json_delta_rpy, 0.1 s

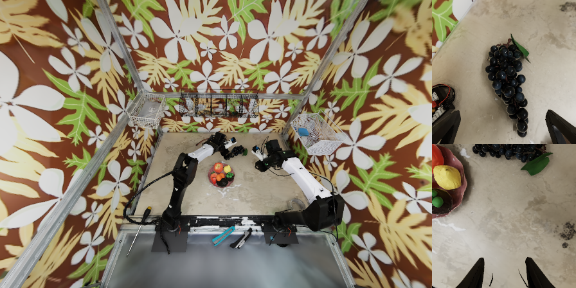R 303 -215 166, 34 20 -92, 57 -82 3, 49. L 479 -40 96, 37 -62 -69, -91 -39 -14, 95. Camera -114 60 885, 63 0 -77, 0 -100 0

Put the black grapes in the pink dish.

{}
